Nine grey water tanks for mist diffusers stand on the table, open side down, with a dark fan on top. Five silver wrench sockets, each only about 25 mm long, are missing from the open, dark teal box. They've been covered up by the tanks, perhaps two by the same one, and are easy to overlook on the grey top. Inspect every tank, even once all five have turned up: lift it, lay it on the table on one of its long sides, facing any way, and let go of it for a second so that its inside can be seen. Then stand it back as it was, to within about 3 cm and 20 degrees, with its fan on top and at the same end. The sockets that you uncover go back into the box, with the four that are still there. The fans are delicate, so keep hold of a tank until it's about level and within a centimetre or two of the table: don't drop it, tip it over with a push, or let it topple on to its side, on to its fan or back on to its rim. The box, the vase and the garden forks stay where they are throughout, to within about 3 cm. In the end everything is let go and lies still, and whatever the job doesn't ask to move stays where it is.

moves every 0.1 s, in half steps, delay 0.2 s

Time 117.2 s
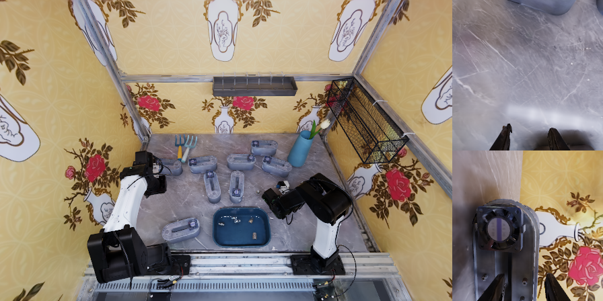C550 R596707356584513553511401507039 L425687351496595530598499519035

R429482491464480544500
R405508496456478563500
R395528495447482576507
R396536488444486580507
R398536484442490584500
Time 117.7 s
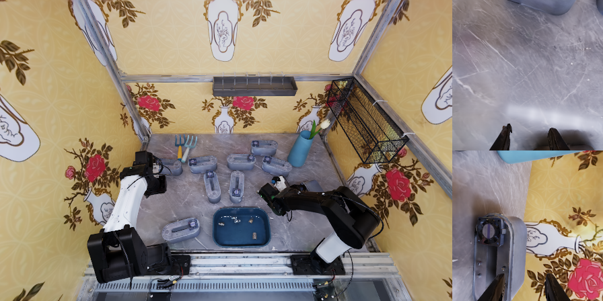C550 R582698357570539560535408519041 L425687351496595530598499519035

R394532483444490586500
R390526485447490590500
R388520487451492591500
R385512492455490593500
R375504495459488593500
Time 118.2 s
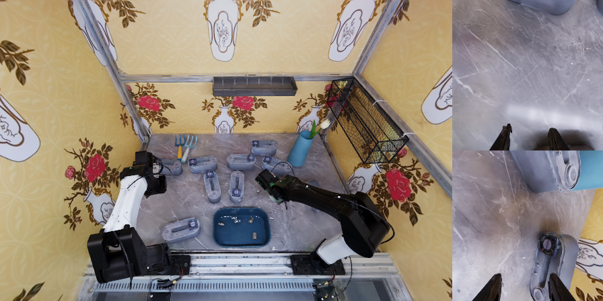C550 R564699357537580547571443541045 L425687351496595530598499519035

R373500499465484588500
R374498505470482581500
R390508507478482563500
R405516512484482544500
R431522511491486527500
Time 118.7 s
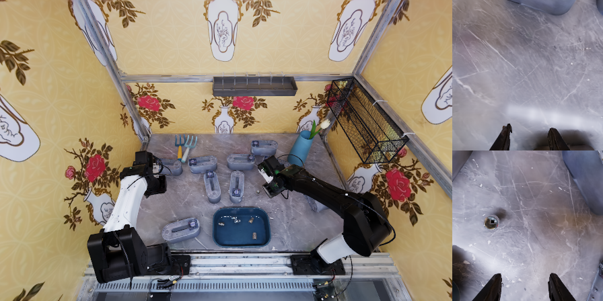C550 R547698357494594532586488550045 L425687351496595530598499519035

R449520511494490517500
R461512510497492514500
R467506507497494512500
R470504505497494512500
R472504503495494511500
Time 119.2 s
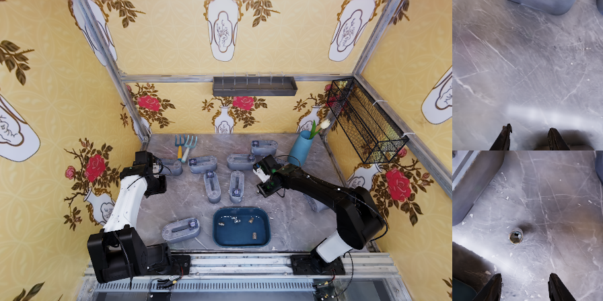C550 R542701359488595530585494553045 L425687351496595530598499519035

R472504503495494511500
R472506503495494511500
R476502502497494508500
R482498504499496506500
R488494503
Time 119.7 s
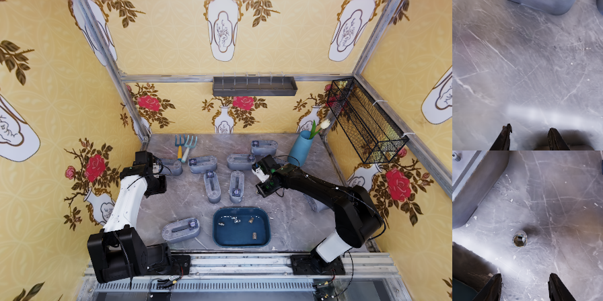C550 R540703358485595527584498554045 L425687351496595530598499519035

R494496503
hold
R502504498
R504502500
hold
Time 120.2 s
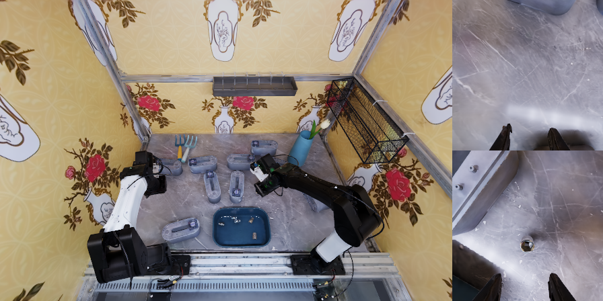C550 R538702359482595527583499555045 L425687351496595530598499519035

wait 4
R495518513502500502500
R488534525506500503500
R487556531506502503500
R489570527
R496566517500502502500
R499556512
R501542510
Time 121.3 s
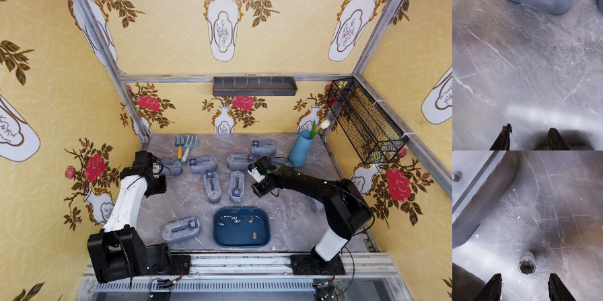C550 R536712363482594528583499555045 L425687351496595530598499519035

R501538506502502502500
R502536502500502500500
R506534497498502498500
R508524495
R510516495
